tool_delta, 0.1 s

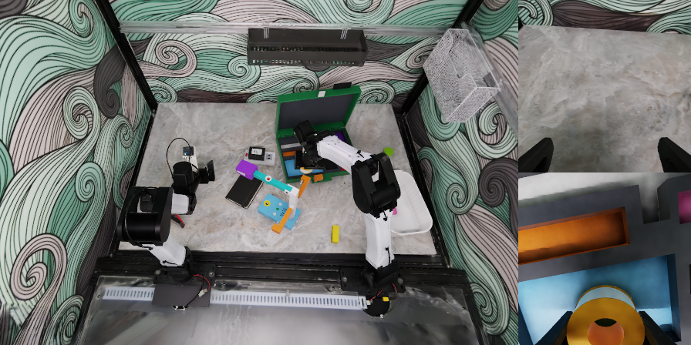R 177 924 572, 2 97 26, 100 -1 -3, 57. L -239 885 560, 6 43 90, 100 -7 -3, 92. Camera 956, -1 86 51, 100 1 0

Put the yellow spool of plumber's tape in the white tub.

R501552434502503501487 L500500500
